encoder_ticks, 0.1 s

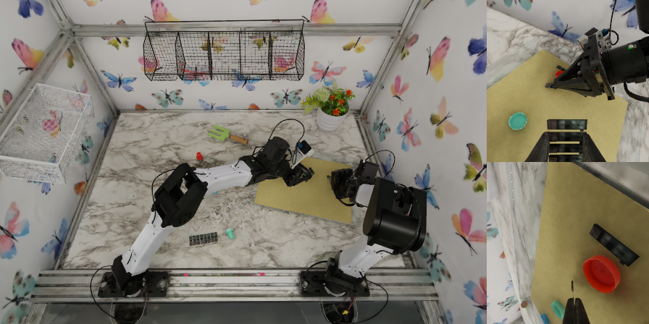R joints -21 95 35 11 -24 65, 361 -366 35, 71 17 -69, -67 -14 -73, 1. L joints -52 137 106 0 25 -4, 334 -246 113, 13 -87 -47, -92 -28 26, 31. Camera -142 -29 878, 57 0 -82, 0 -100 0
1815,3130,2443,2170,1774,2788,1,1453,3607,3248,2052,2337,2006,31

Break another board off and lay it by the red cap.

1814,3130,2443,2172,1774,2788,14,1453,3607,3248,2052,2338,2006,20
